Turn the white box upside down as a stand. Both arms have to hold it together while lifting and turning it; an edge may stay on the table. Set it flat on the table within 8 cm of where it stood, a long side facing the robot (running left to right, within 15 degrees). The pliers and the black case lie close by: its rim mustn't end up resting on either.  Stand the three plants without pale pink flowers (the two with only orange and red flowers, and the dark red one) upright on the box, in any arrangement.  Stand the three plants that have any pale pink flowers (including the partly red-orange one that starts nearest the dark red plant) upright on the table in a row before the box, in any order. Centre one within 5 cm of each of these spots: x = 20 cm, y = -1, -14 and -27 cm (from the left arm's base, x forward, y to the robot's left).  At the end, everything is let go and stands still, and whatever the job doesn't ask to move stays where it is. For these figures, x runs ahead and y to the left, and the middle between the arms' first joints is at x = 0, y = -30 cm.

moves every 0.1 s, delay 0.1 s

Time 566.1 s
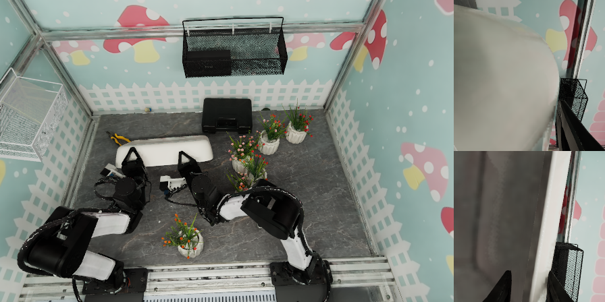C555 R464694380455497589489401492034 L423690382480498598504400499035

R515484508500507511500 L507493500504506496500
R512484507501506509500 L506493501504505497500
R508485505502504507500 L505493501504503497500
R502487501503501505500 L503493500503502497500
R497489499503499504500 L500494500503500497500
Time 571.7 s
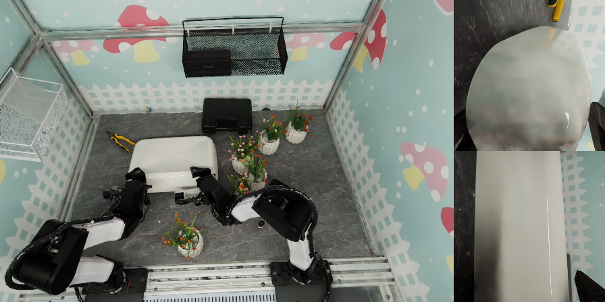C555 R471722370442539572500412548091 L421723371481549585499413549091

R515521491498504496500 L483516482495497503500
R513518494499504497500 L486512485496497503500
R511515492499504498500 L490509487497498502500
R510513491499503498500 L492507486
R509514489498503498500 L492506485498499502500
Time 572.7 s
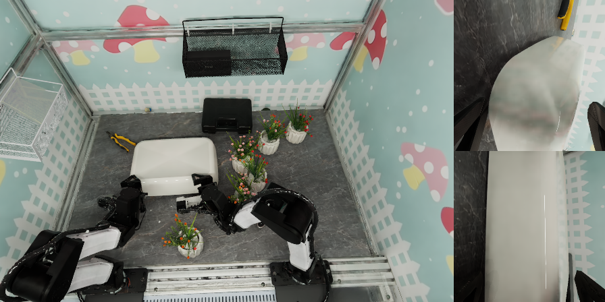C555 R472724364442539571499412547091 L418726365480550584499414551091

R511513496497504497500 L496503493
R511513496497504497500 L495504493
R511514496497503497500 L496503494
R510514496497503497500 L496504496
R506510498498502498500 L498505496
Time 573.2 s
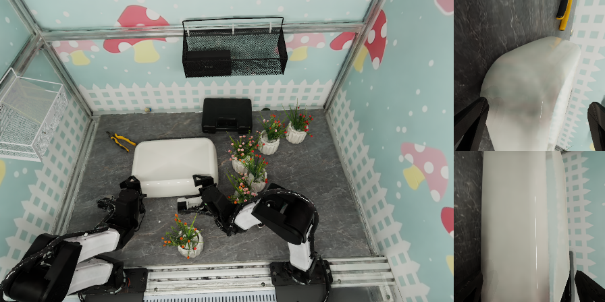C555 R473725364443540572499412548091 L417725364480549585500413550091

R503506499 L498505497
R502505499 L499504498
R501505499 L499504498
R501505499 L499503499
R500504499 L500503499
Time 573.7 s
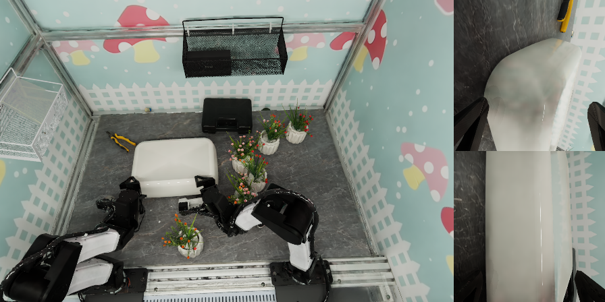C555 R475726363445541573499413549091 L417726363479549584500414550091

R500504499 L500503499
R500503499 L500503499
R500504500 L500502499
R500503500 L500502499
R500503500
R500503500
R500502500
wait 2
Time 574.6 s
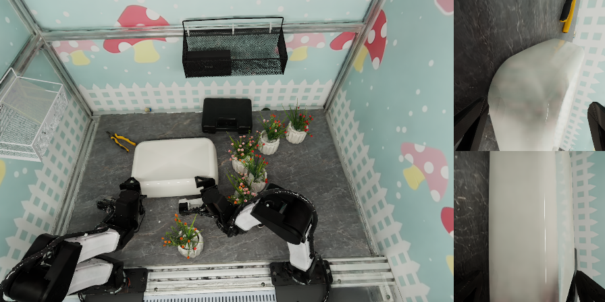C555 R475727363445542572498413549091 L417726363478550584501414551091

hold
R503484496498500501500 L496488494499500501500
R506469491496500502500 L492477488499500503500
R511458482492500505500 L489465483498502507500
R514455475488500508500 L486463482495503512500
R518471467483500508500 L482471481490503517500
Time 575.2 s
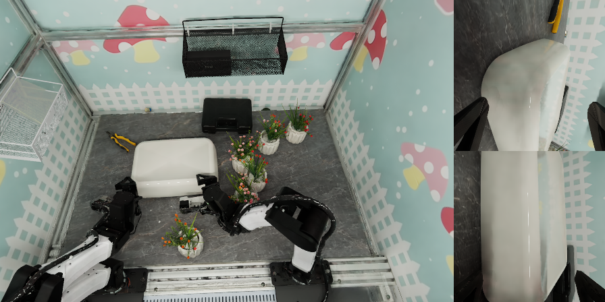C555 R477718361445543572501414552091 L415717360479547586503413549091

R520487462478500506500 L480478479487503520500
R520497458475500506500 L479482479486504523500
R519498456474500507500 L478481479486504524500
R519498455473500509500 L478479482488505525500
R518498454473500509500 L478477483489505525500
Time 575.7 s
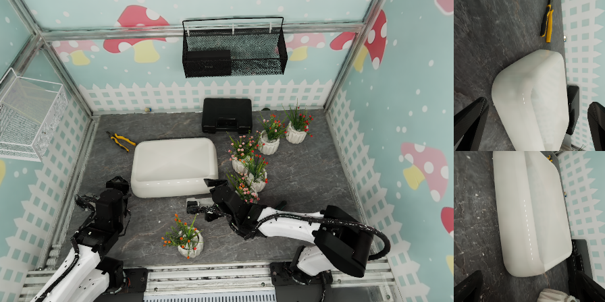C555 R484709348441552562510429569091 L409707353471550582524421557091

R516499453473500509500 L478476484489505526500
R514498452473500509500 L477474485490505526500
R513498452473501509500 L476473486491506526500
R513498453474501509500 L475474486491506526500
R511497454475501508500 L476474487491507526500
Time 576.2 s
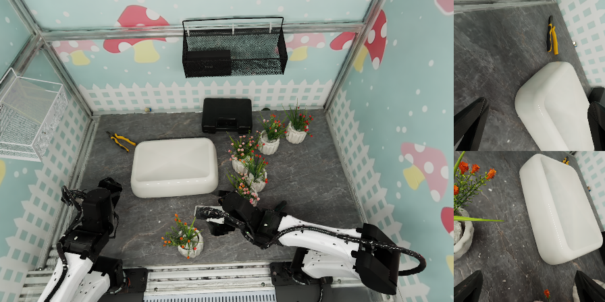C555 R490705331433560544519456588091 L399698347459550577550442564091

R510497455475501508500 L478473488491508526500
R508497458476501508500 L479473490492509526500
R507496460478502508500 L479474490492509525500
R505496463480502507500 L478474491492510525500
R504497467482502506500 L479474493493511524500
